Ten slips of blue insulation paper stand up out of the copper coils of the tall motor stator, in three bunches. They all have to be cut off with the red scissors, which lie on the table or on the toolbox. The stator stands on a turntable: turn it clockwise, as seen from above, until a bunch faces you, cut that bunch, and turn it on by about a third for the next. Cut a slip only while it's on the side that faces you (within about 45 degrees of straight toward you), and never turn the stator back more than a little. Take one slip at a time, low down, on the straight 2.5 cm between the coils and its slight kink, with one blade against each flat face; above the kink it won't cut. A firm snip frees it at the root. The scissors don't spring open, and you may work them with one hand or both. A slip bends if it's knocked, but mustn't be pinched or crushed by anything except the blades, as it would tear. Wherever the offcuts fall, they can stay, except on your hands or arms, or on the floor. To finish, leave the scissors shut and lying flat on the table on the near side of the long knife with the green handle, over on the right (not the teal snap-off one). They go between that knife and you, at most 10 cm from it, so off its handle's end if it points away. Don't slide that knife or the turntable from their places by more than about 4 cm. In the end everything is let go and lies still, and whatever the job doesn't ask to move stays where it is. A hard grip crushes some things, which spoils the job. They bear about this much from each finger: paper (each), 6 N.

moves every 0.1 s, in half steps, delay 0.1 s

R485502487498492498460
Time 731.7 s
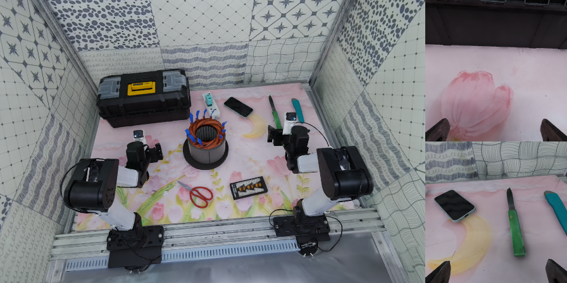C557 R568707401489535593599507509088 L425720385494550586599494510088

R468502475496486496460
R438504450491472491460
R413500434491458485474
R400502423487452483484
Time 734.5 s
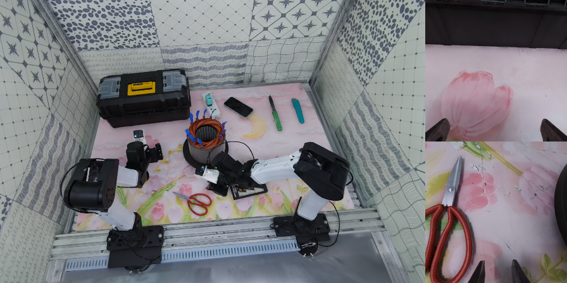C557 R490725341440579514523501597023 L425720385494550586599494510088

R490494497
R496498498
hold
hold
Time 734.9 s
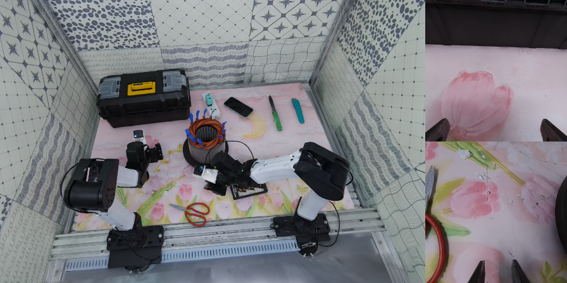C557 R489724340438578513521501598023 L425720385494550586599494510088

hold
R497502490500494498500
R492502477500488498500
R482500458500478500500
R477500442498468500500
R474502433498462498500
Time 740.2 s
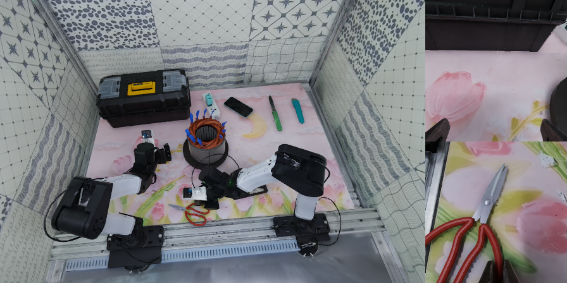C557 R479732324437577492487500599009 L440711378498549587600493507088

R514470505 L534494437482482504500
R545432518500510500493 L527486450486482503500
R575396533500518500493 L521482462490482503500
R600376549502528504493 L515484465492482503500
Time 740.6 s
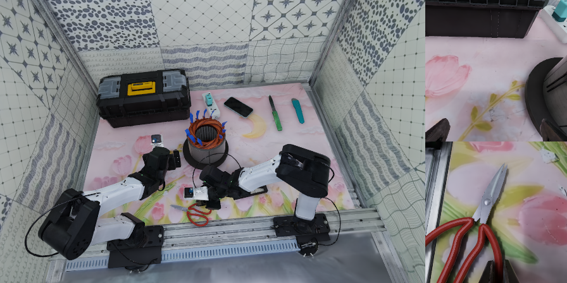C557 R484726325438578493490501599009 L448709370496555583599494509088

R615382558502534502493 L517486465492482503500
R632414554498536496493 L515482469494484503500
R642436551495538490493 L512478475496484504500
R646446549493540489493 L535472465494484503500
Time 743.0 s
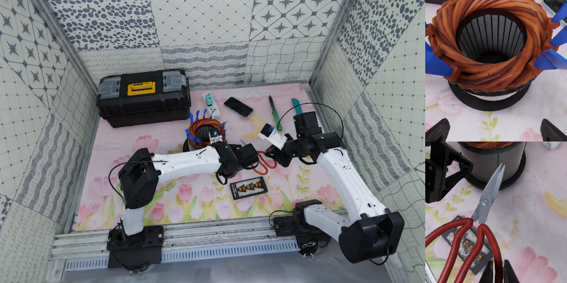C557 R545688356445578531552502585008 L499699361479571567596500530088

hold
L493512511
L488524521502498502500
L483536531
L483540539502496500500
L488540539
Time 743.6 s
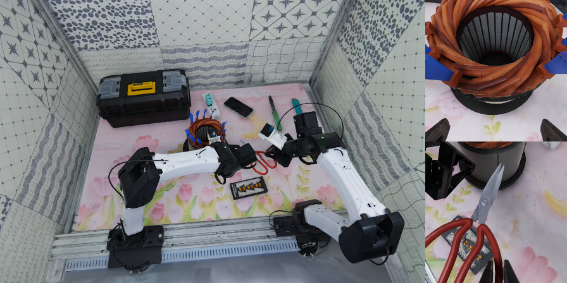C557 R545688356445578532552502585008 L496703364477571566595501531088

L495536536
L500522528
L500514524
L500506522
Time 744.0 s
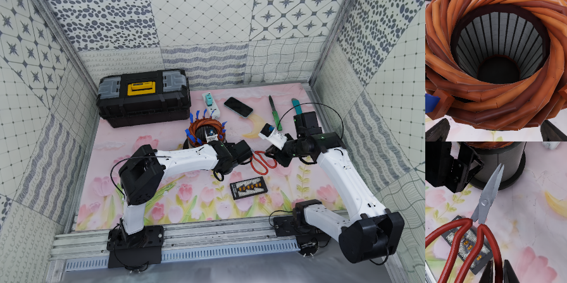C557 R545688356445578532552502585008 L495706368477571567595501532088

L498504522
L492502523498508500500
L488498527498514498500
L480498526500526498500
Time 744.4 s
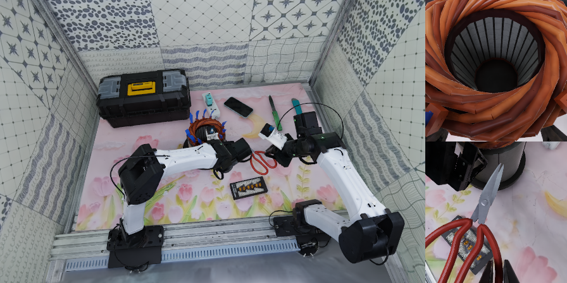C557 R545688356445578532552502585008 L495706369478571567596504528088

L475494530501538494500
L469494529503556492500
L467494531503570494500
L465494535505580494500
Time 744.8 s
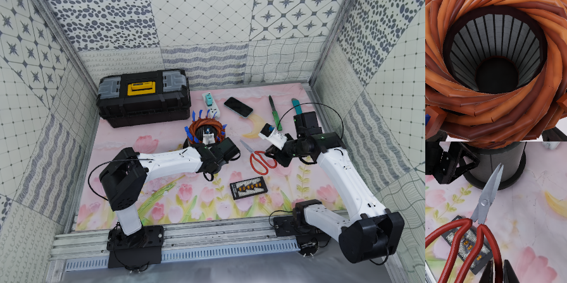C557 R545688356445578532552502585008 L490706368497573568600501502088

L467492537506586497500
L470492542510590497500
L474492544512592497500
L480492548514592495500
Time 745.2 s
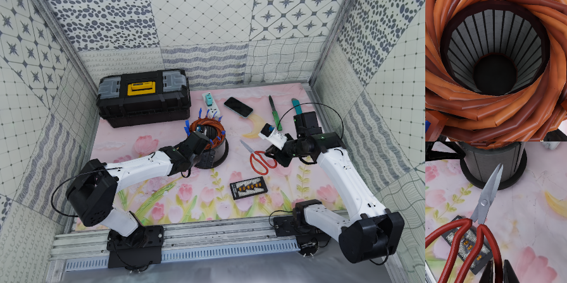C557 R545688356445578532552502585008 L483707369527576559592498460089

L485490551517592493500
L496490550517584491500
L504488547519574492500
L512486541519558494500
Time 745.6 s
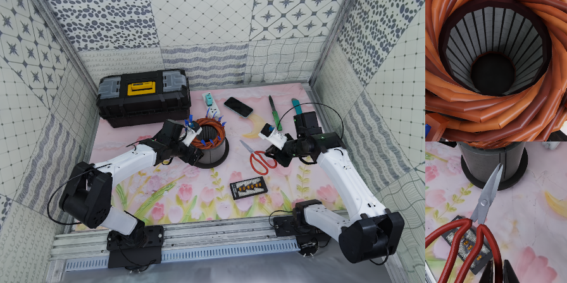C557 R545688356445578532552502585008 L477707373549577542569495428089

L519486536519546492500
L520488528519530492500
L518490522519520492500
R485502485500508500493 L509494513517514491500
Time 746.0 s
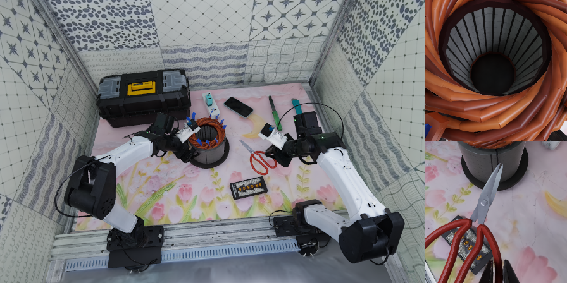C557 R545688356445578532552502585008 L475707375554576535559496419089

R473504467500516500493 L497496506517510491500
R437508436502536500493 L484486495515510491500
R417518416498558500493 L475468486513508491500
R400522425496578500493 L473434465513498487500
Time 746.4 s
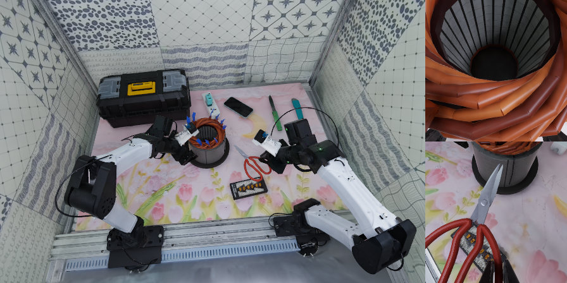C557 R533687342445578531550500587008 L471710374553577535558497419089

R401518459498602500493 L473416439510488483500
R390516496504618502493 L475414401496476476460
R371500511515620507493 L471420379483464468460
R356482521522614518493 L474434363467458461461
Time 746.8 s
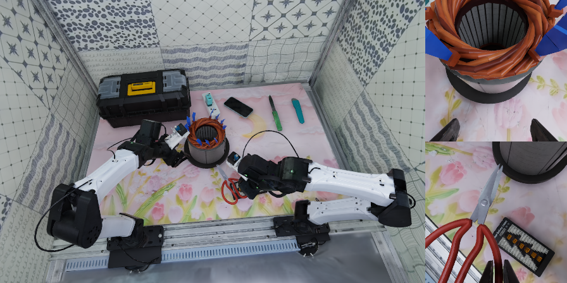C557 R513695329467586540573496569008 L466697362555572544566495425049

R357476529524606522493 L477446353458456454480
R398472535522586522493 L493462353448458449490
R435480532521566514493 L507474352443460445500
R488486525520542506493 L530492390450470453500
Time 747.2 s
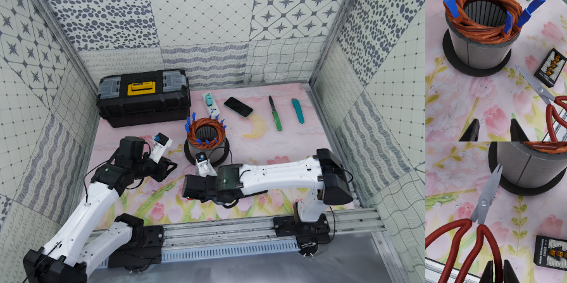C557 R489693330480582554594501534008 L462687340559567546578470445030

R510488521518526500493 L542506429459478464500
R522492518518516496493 L535510471472484477500
R521492516516510495493 L518504496485486485500
R515490515516508495493 L507490511499488486500
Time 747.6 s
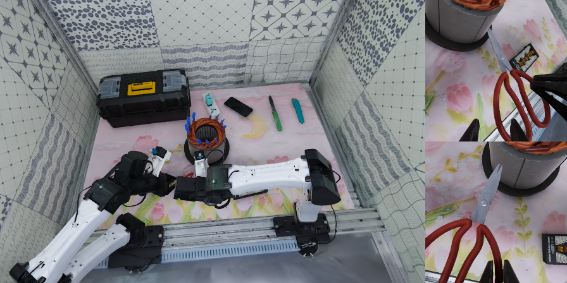C557 R488693331484581556597502526008 L466689330563568538577452458030

R513490515516508495493 L507486511503494488500
R511492513516506495493 L509484509507498489500
R507494513514504497493 L511482509509500489500
R505496510510502499493 L511482509509502491500
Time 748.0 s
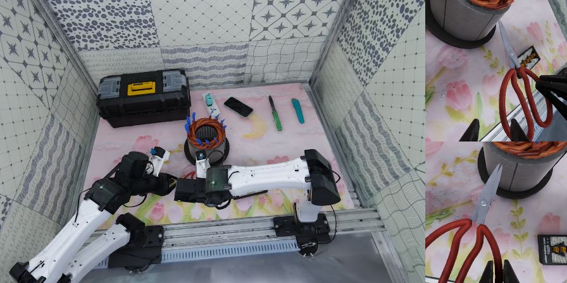C557 R490692332486579560597500524008 L466689330563567540578450461030

R503498508506502499493 L509486507507502493500
R504500504 L508490503505502494500
R502504502 L504494500
R502504500 L502498498
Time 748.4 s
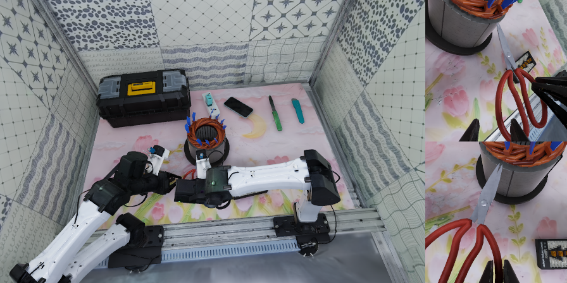C557 R490691333486577563597499523008 L467688331565564542576449460030

R502504498
R502504498
R502504498
R502504498
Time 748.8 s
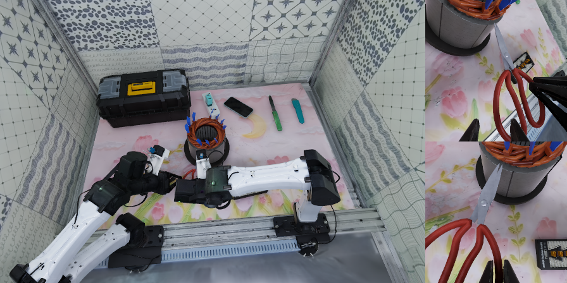C557 R490691333486577563597499523008 L467688331565563541575448459030

R502504498
R502504498
R502504498
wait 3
L510514499499504506500
L520528498501506512500
L522532502501506512500
L519526512501500508500
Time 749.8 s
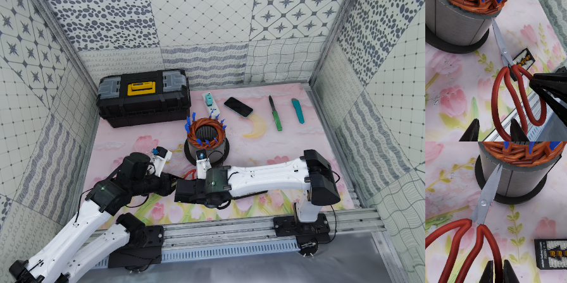C557 R490692333487577563597498523008 L470691329565566537575451456030

L512516521504494502500
L514510523504494500500
L520510526504496498492
L525512530502496500492
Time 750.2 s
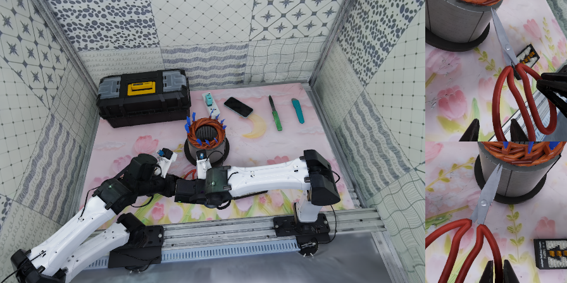C557 R491692333488577563597497523008 L471694331564567538576452456026

R496498500 L520510526
R494496499 L513504517
R494496499 L505498510
R494496499 L501498508
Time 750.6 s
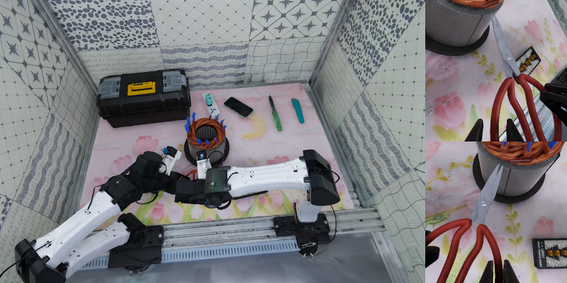C557 R491692333488577562597497523008 L473695334564567538576452457022

R496496500 L501498506
R496496500 L502500504
L502500504
hold
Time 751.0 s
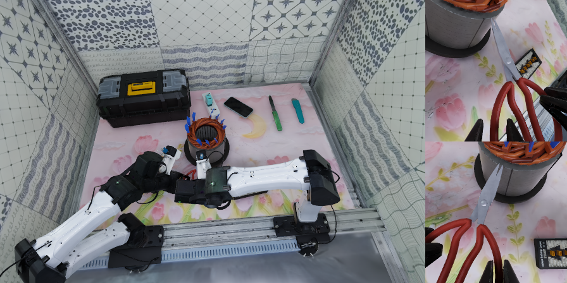C557 R490692333487577562597498523008 L474695334563566540577452457022

hold
hold
hold
hold
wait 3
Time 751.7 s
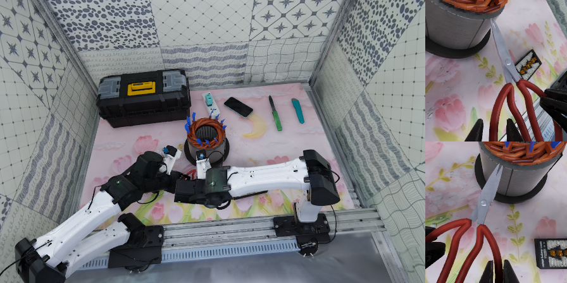C557 R490692333487577562597498523008 L474695334563566540577452457022

hold
hold
L500500500500500500478
L500500500500500500478
L498500500500500500488
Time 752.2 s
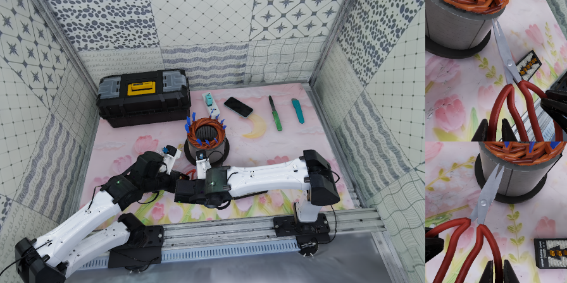C557 R490692333488577562597497523008 L474695335563567540577451459012

L500498498504504500489
L500498498504504500490
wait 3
R501494508502486504493 L493498505502516500490
R505490516502472504493 L487494515502528500490
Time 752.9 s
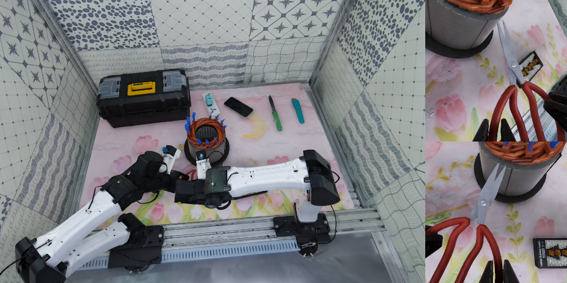C557 R490692333487577562597497524008 L473695335563567540577452459011

R508486521504458504493 L484486521504538498490
R512478525502454504493 L488474521506544499490
R507480517502466504493 L493474509506532499491
R501488506502478504493 L498480500504520498491
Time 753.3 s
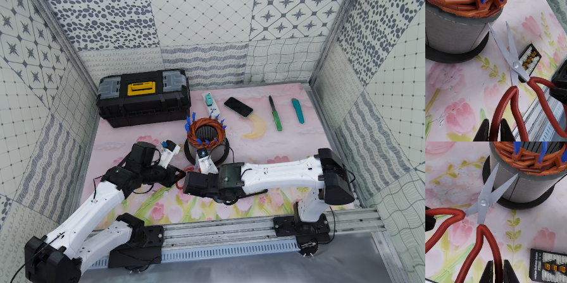C557 R493691336475577559591496542008 L471695340569566529569453445011

R498502496502488504514 L499488492500508500491
R501510494499494506512 L499490494
R500506496500496504513 L501490494
R508512495 L502486498
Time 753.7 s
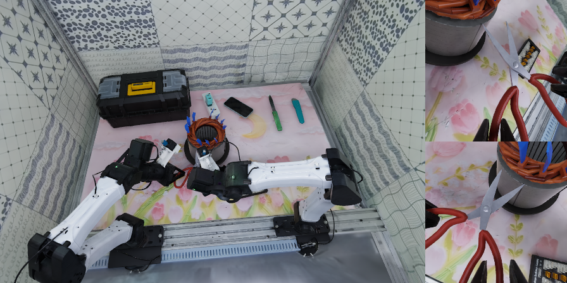C557 R491690337470575559589501545020 L470695339569567527567455441011

R512514495499496494500 L504484502496496496491
R516516495499496492500 L504484504499496494491
R516516495499496492500 L504488502497496494491
R519518494499496492500 L502494502
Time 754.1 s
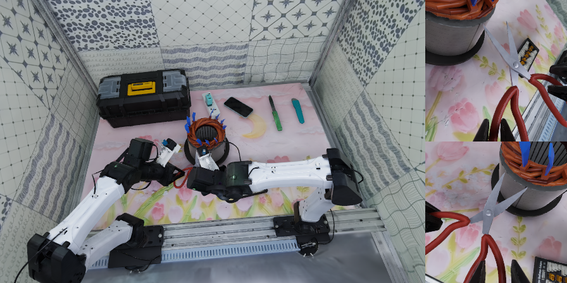C557 R491690337469575559589501545022 L470694339569567527567454441011

R514514495494498501500 L502494502
R506506499491500513500 L500496502
R498500500487504531500
R494498503482506545500
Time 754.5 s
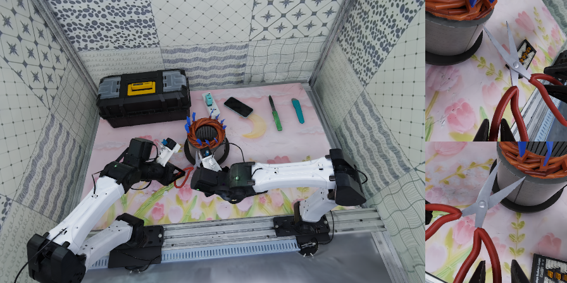C557 R493692336466575557589506545022 L470693339570566526566452442010

R490498501482508547500
R484498501480508546500
R480498498485506533500
R480498498490504521500
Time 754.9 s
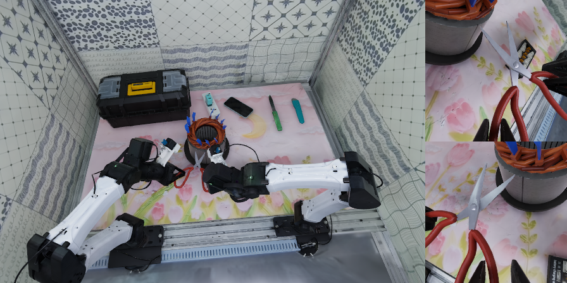C557 R494693337454572552588527540022 L470693338570566526566452442010

R482496496495502514500
R488498497497502508500
R492500497497502506500
R496502500
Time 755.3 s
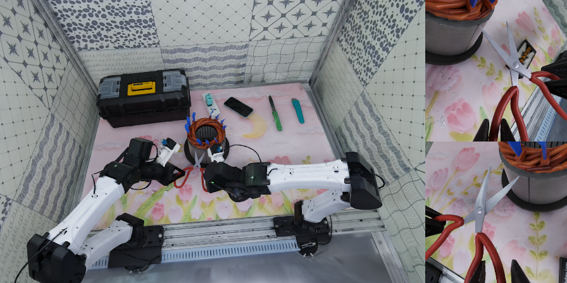C557 R492692337451570552587531539022 L470693339570566526566452442010

R496502500
R498504500
hold
hold
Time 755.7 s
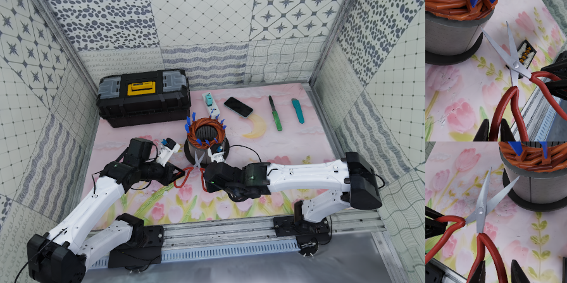C557 R492692337450570552586533538022 L470693339570566526567452443010

R500502500500498500478
R500502500500498500478
R500500500500500498490
R502502500500500498491
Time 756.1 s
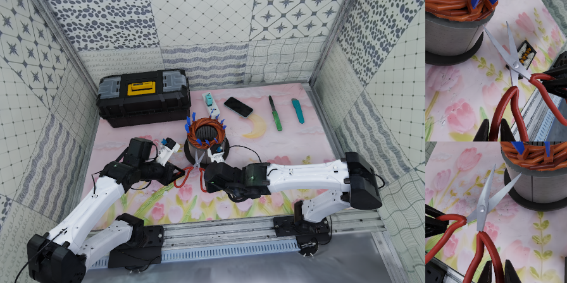C557 R491692336450570551586534538011 L470693339570566527567452443010

R502500500500500498491
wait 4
R506502527498500502491 L508500523498488504491
R509504553495502508491 L514500543495476506491
R512504565497502508491 L517500560497476506491
R511502561 L515500562500482504491
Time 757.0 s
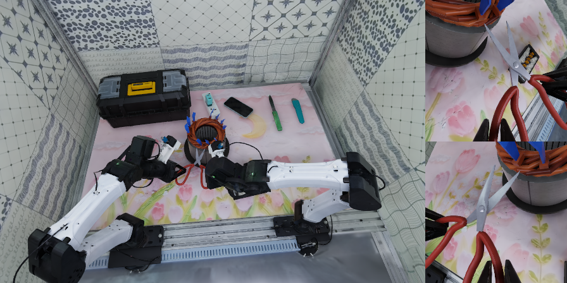C557 R492693342449570550586537537010 L472693344567568530572452449010

R503500538502512502491 L513498539502478502491
R494498522502524502491 L512498521502470502491
R463482507501530516491 L526488504503470494491
R439464505502532528491 L539478495503476486491
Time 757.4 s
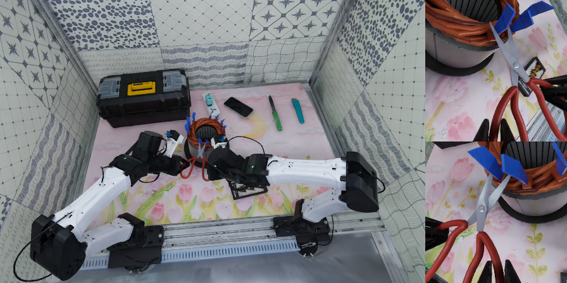C557 R492693347452569554588538529010 L474693348562569537578453458010

R436458500501522532491 L543476492504488480491
R434450500501512536491 L549472490504500476491
R440448501501504534491 L547470492504508476491
R440446501501502534491 L545468492504510476491
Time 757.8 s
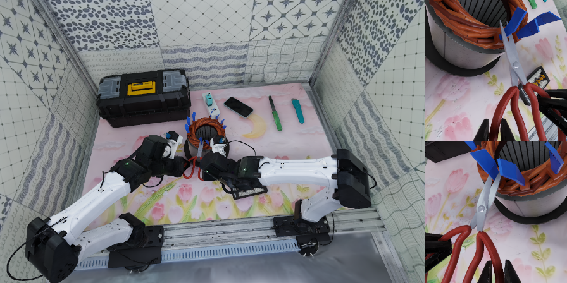C557 R491693347457569558590538522010 L474693347558570543581454465010

R453452492502500526491 L531468487504508482491
R465456485500500518491 L518470481503506488491
R475468466501500510491 L507476463503504492491
R483482446500500504491 L497486446500500496491
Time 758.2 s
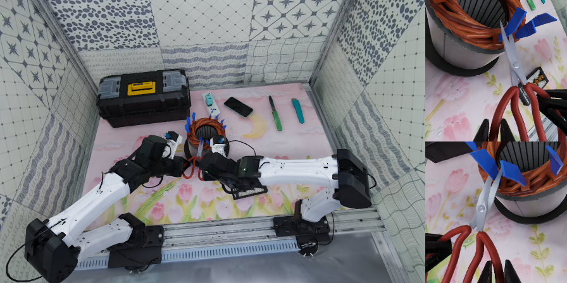C557 R491691345457569559590538522010 L474691346558569543581453464010

R508494451500488502491 L509496445500494498491
R537506463498478498491 L524510456500488500491
R565512488498458498491 L550514474500482498491
R578512507500442498491 L561514489502476498491
